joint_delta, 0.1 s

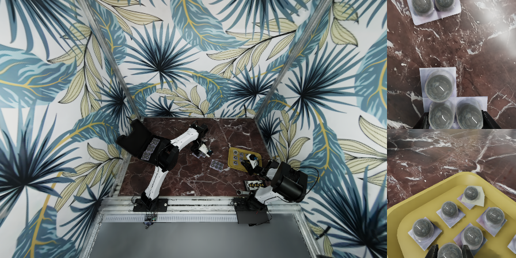R joints -38 88 19 5 -61 -62, 264 -328 42, 70 55 -46, 62 -78 1, 23. L joints -39 130 114 -74 12 89, 323 2 76, -15 -15 -98, -79 61 3, 50. Camera -103 63 900, 62 -2 -78, -1 -100 2

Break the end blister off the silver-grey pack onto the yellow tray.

R492551490537472486496 L503512525476523546497
